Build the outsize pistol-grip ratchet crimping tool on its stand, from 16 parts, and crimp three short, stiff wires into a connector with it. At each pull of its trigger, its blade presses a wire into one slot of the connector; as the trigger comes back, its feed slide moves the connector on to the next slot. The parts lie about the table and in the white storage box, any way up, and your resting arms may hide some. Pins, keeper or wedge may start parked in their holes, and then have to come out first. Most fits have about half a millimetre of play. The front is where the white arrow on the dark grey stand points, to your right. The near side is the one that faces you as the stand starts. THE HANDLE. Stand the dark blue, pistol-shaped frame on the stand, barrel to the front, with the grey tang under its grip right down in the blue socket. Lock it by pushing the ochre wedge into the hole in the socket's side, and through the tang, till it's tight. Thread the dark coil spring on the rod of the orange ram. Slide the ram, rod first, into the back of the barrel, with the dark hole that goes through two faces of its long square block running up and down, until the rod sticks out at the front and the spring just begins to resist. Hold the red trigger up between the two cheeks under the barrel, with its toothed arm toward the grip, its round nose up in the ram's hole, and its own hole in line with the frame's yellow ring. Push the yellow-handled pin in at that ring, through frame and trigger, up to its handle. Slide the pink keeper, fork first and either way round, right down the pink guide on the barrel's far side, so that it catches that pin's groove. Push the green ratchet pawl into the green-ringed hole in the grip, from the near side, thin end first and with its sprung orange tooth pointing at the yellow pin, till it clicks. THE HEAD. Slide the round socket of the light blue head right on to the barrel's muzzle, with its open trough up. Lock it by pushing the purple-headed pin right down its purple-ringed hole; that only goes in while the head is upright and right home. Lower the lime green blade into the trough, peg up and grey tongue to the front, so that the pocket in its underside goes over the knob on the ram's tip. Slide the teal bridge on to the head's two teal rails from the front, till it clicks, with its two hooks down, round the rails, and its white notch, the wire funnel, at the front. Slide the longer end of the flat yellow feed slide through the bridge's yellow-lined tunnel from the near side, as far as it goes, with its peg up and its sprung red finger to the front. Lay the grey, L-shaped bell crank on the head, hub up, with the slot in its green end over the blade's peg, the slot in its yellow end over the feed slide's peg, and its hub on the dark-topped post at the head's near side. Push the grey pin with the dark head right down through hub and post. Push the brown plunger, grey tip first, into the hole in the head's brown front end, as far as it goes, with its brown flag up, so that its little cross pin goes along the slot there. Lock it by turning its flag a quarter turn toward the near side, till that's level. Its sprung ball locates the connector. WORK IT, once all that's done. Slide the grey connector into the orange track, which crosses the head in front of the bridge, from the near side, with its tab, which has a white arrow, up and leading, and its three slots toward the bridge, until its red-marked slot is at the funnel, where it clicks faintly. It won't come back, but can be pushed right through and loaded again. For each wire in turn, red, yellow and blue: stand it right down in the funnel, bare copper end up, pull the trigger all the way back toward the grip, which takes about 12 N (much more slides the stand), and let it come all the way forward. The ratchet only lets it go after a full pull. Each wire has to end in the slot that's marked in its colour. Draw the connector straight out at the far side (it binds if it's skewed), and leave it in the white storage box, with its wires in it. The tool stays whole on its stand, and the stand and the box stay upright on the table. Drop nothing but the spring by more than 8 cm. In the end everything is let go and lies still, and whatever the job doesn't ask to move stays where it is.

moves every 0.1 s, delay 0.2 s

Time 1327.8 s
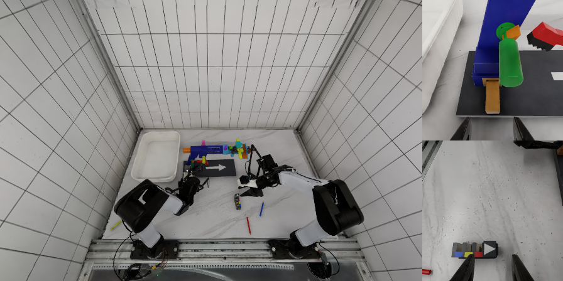C549 R536702341424564490487499599035 L471712367494548587600500507035

hold
R496507501502500500500
R492512501503499500500
R491517501503499500500
R495517501
R499517500
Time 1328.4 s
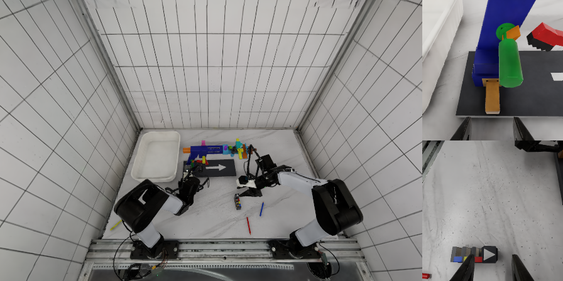C549 R534703341424564490485498599035 L471712367494548587600500507035

R500515499
R500516497500501499500
R500516496
R501516497499500498500
R501515496
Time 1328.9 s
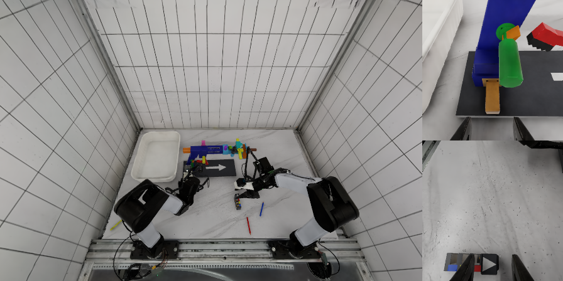C549 R532707340423563489485498599035 L471712367494548587600500507035

R502513497
R502510497
R503509498
R503509497
R503509497
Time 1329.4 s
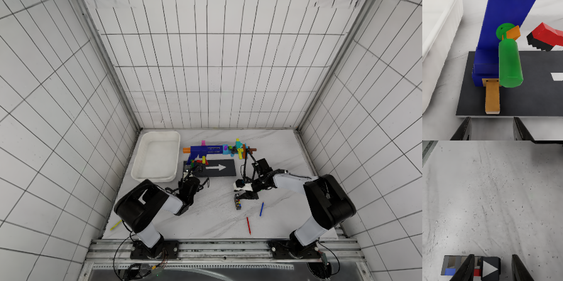C549 R532709340423563489484498599035 L471712367494548587600500507035

R504509497
R503507498
R502504500
R502502501
R501502501
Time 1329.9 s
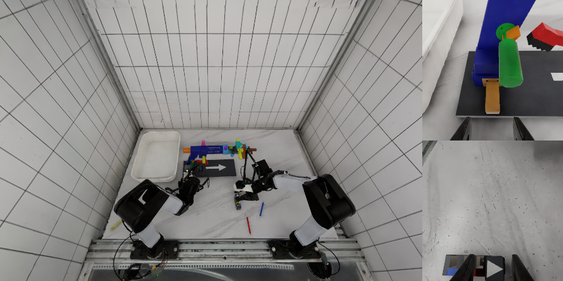C549 R532711339424564488484499599035 L471712367494548587600500507035

hold
hold
hold
hold
R500500499499500500465
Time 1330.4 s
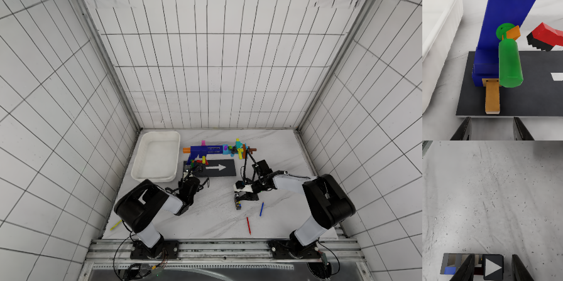C549 R533711339424565489485498599035 L471712367494548587600500507035

R500500499499500500465
R500500499499500500485
R500500499499500500485
R500500500499500500485
R501485500
R501469500
R500470501
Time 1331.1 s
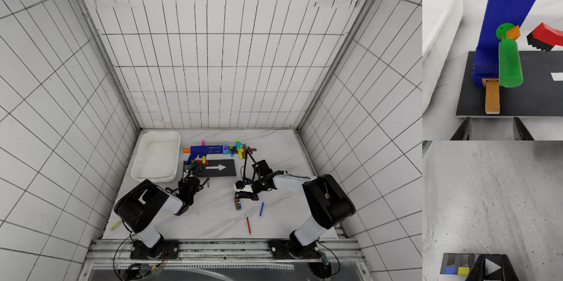C549 R533711339425565488485500599016 L471712367494548587600500507035

R499473504503500501490
R499483503503500501490
R500489502
R499489504503500501490
R498488505504500502490
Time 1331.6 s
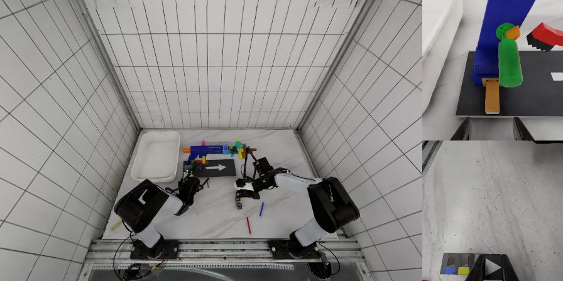C549 R533707338426566487485502599016 L471712367494548587600500507035

R498488505504500502490
R498491505503500502490
R499495503
hold
hold
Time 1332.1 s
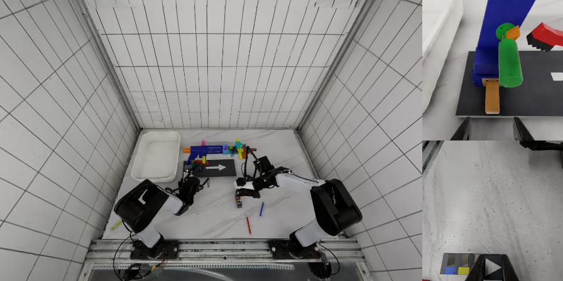C549 R533704339425565489485499599016 L471712367494548587600500507035

hold
R507484508498501500490
R514468516497502500490
R517453529499503501490
R519449531499503502490
R518452527497502502490
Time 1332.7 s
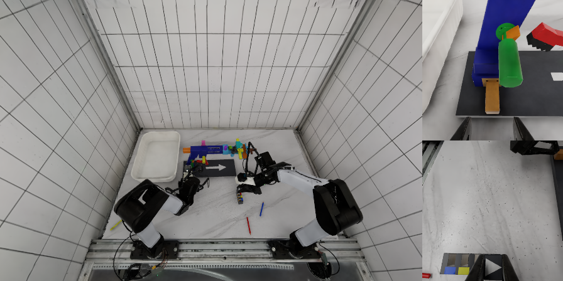C549 R536692349424565495489495599016 L471712367494548587600500507035

R517457525494502502490
R516460528495502503490
R515459532497503503490
R510474526497502503490
R505491517496500502490
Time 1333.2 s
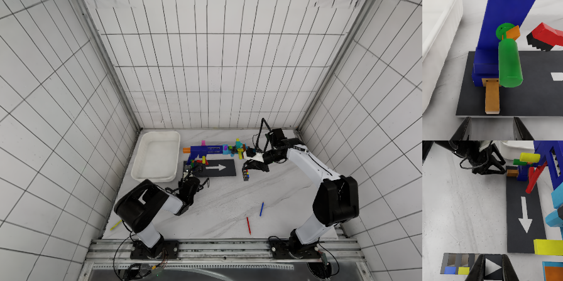C549 R542671365422563503495489599016 L471712367494548587600500507035

R501506508494499502490
R500510507494499501490
R500507509496500502490
R500503510497500502490
R500503510
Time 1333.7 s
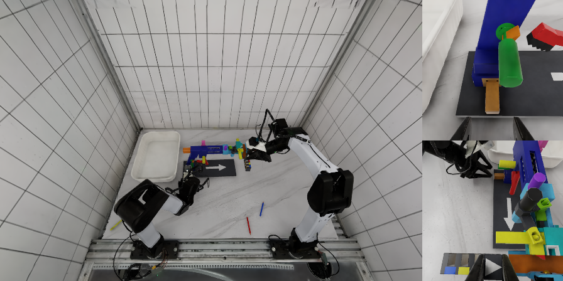C549 R543668371422563503496490599016 L471712367494548587600500507035

R500504510498500502490
R500505509497500502490
R500506506497500502490
R500505504497500502490
R500506502497499502490
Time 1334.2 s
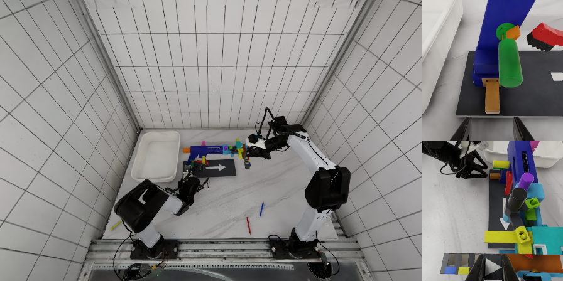C549 R543668374422563504496490599016 L471712367494548587600500507035

R500505502497499502490
R500505502497499502490
R500506502498500502490
R500505501
R500504500
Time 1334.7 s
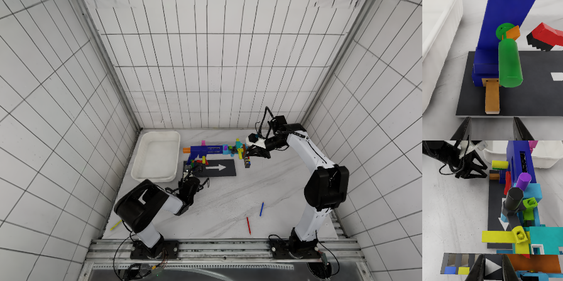C549 R544668375422562503496491599016 L471712367494548587600500507035

R500504500
R500504500
R500504500
R500503499
hold
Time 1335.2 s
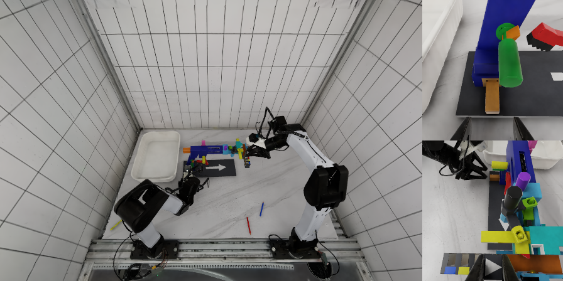C549 R544669375421561502496491600016 L471712367494548587600500507035

hold
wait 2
R500499503499500500490
R500500506
R500500506
R500498507
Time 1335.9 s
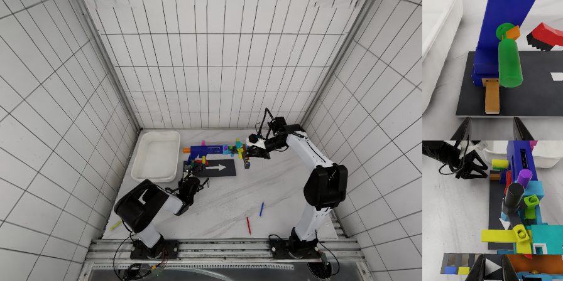C549 R543670375421561502496493600016 L471712367494548587600500507035

R500497508
R500497510
R501498508
R501498504
R501498502
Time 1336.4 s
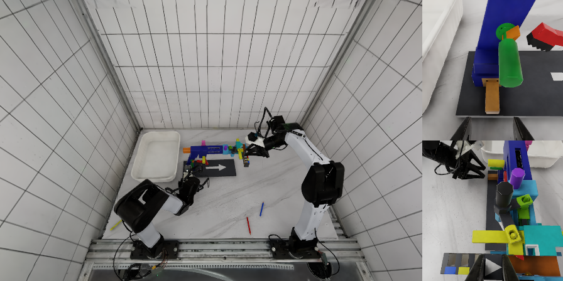C549 R543670378420561502496493600016 L471712367494548587600500507035

R501498502
R501498502
R501498502
R501498501
hold
hold
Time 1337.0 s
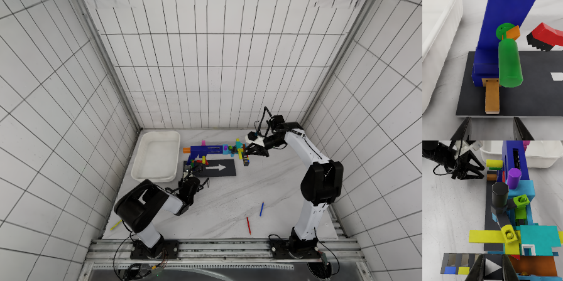C549 R543670378420561501496493600016 L471712367494548587600500507035

hold
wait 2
R501501502
R501501504
R501501504
R501501502
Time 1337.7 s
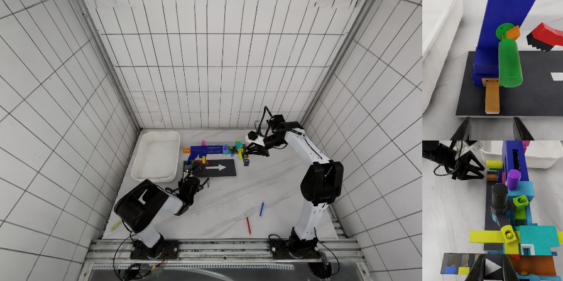C549 R543669379420561502496492600016 L471712367494548587600500507035

hold
R501501500
R500501500
R499500500
R498501500
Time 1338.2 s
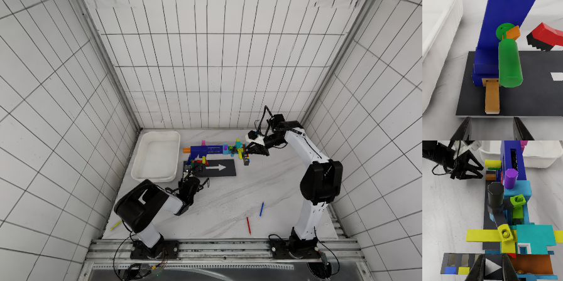C549 R544669379421561502496492600016 L471712367494548587600500507035

R497501500
R498501502
R499501503
R499501505
R499500505
R499500505
R500500505
R500500503
R500500502
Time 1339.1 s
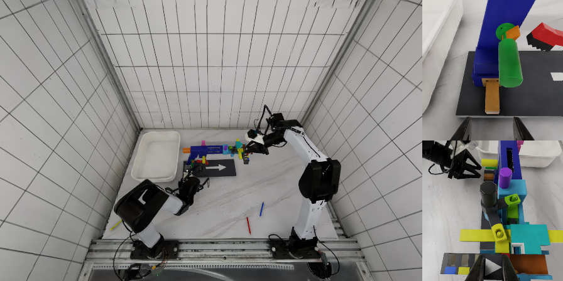C549 R543669381421561501496493600016 L471712367494548587600500507035

hold
hold
R500499503
R500499505499500499490
R500499507
R500500507
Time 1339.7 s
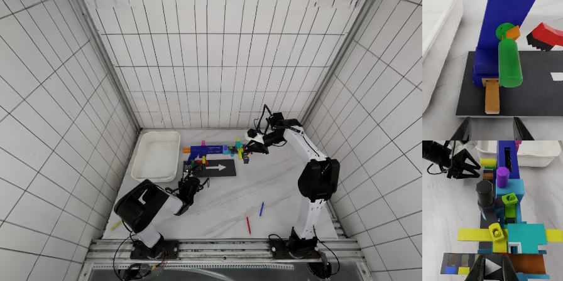C549 R543669383421561501496493600016 L471712367494548587600500507035

R500500507
R500500507
R500499508
R500500508
R500499509
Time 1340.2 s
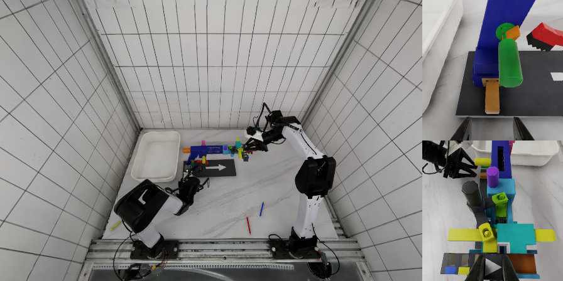C549 R543669385421562501496494600016 L471712367494548587600500507035

R500499509
R500500507
R500500504
hold
hold
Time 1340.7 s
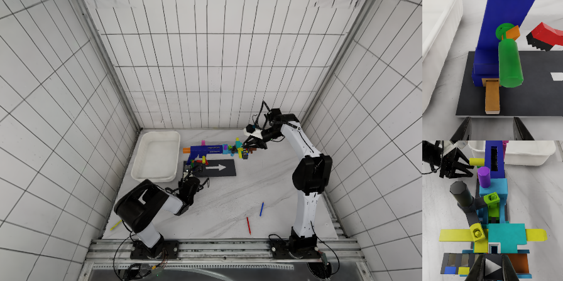C549 R543669388422562501496494600016 L471712367494548587600500507035

hold
R500500502
R500500504
R500500505
R500500505
R500500505
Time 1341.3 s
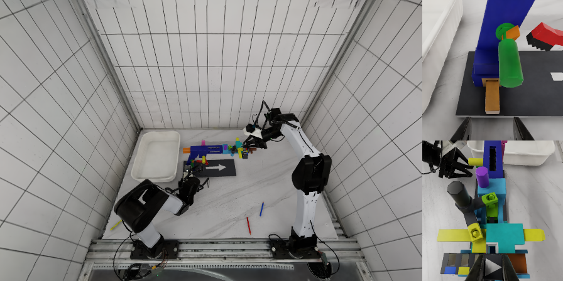C549 R543669389422562501496494600016 L471712367494548587600500507035

R500500506
R500500508501500501490
R500499509
R500500508
R500500507
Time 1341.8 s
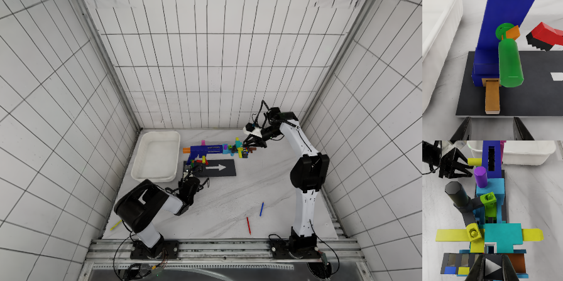C549 R543669390422562499495496600016 L471712367494548587600500507035

R500500506503500501490
R500500506503500501490
R500500506503500501490
R500500506
R500500506
R500500506
R500500506
R500500506
R500500505
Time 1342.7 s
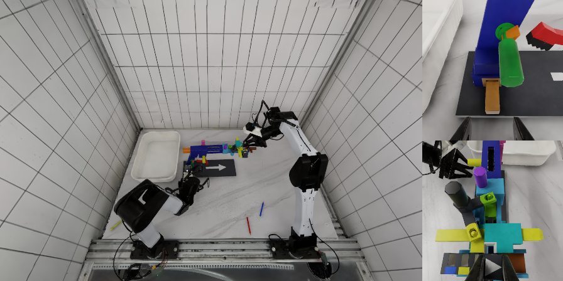C549 R543669390421562499495496600016 L471712367494548587600500507035

R500500505
R500500505
R500500505
R500500504
R500500504
R500500504
R500500504
R500500504
R500500504
R500500504
R500500504
R500500504
R500500505
R500500506
R500500508
R499500510
R499500510503500500490
R500500509503500500490
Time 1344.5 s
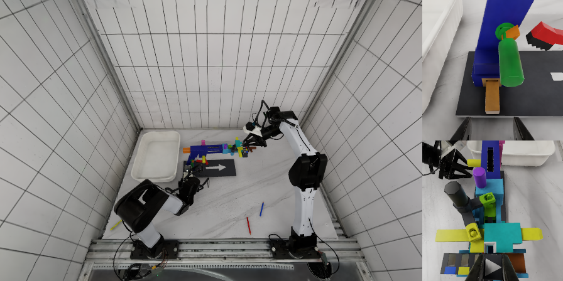C549 R543669391421562498495497600016 L471712367494548587600500507035

R500500508504500501490
R500500508504500501490
R499500507504500501490
R499500507504500501490
R500500507504500500490
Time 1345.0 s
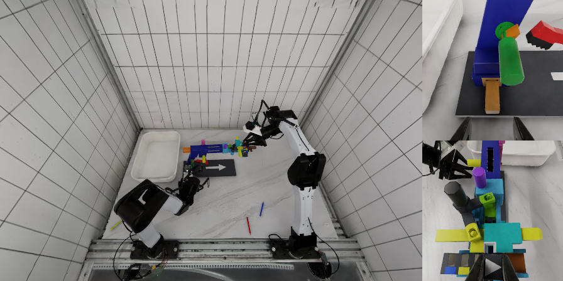C549 R543669391421562498495497600016 L471712367494548587600500507035

R500500508504500501490
R500500508504500501490
R499500508504500501490
R500500508504500501490
R500500508504500501490
R500500508504500501490
R499500506504499500490
R499500504504499500490
R499500503503498500490
R499501502503498500490
R499501501503498500490
R498501500503498500490
R498501500502497500490
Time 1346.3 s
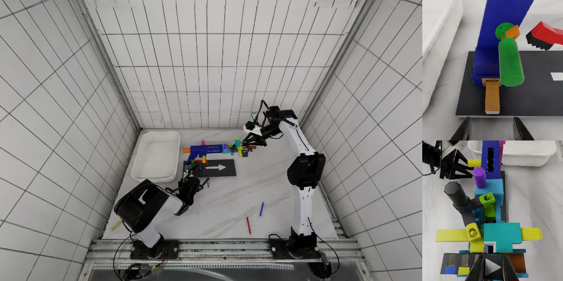C549 R543668391421562497494497600016 L471712367494548587600500507035

R498501499502497500490
R498501499502497500490
R499501491497498499490
R499501489497498499490
R499501489497498499490
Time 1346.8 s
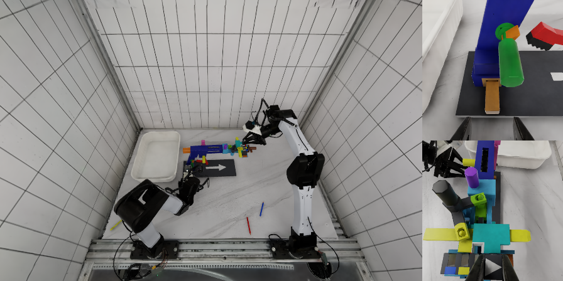C549 R542668394421561500493492599016 L471712367494548587600500507035

R499501489497498499490
R499501490497498499490
R499501490497498499490
R500501490496499499490
R501501491497499499490
R501501492497499499490
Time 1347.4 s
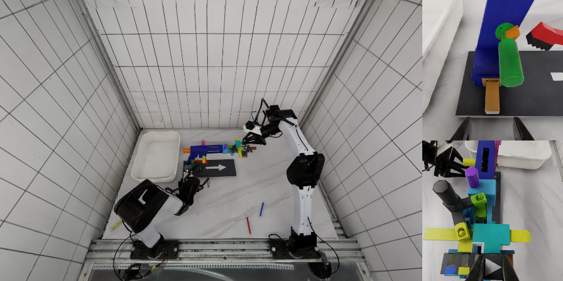C549 R542668394421561500492491599016 L471712367494548587600500507035

R501501493497500499490
R501500494497500499490
R501500494497500499490
R501500494497500499490
R501500494497500499490
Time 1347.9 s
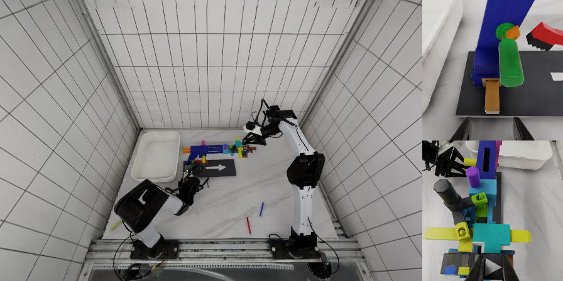C549 R543669393421561499492491599016 L471712367494548587600500507035

R500500494497500499490
R500500494497500499490
R501500494497500499490
R500500495497500499490
R500500495497500499490
R500500496
R500500496
R500500497
R500500497
